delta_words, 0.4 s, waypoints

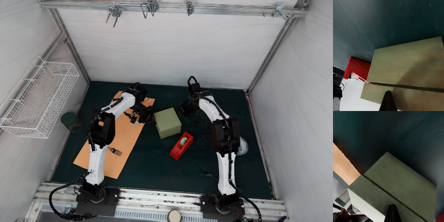R 79 876 575, -53 84 12, 61 48 -63, 0. L -67 880 521, 57 79 -22, 17 15 97, 0. Camera 977, 0 82 57, 100 0 0

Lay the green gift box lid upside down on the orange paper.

R left 1 up 3 near 2 tipnear 1 tipleft 1 L up 6 tipnear 1
